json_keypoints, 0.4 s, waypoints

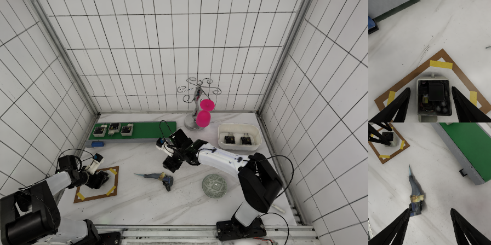R 294 -20 129, 32 50 -80, 83 -55 -2, 76. L 291 343 33, 47 -26 -85, -51 -86 -2, 78. Camera -135 -68 860, 67 -4 -74, -9 -100 -2
{"right": {"points": [255.7, -80.3, 225.4, 254.0, 6.6, 129.8, 333.6, -46.4, 128.1]}, "left": {"points": [235.4, 374.7, 134.9, 266.3, 301.4, 32.6, 316.3, 385.5, 34.2]}}

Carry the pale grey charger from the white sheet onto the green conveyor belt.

{"right": {"points": [259.2, -198.9, 233.0, 271.9, -125.5, 127.3, 324.8, -206.0, 121.8]}, "left": {"points": [233.5, 373.7, 125.2, 264.2, 304.0, 22.9, 308.3, 378.1, 22.0]}}
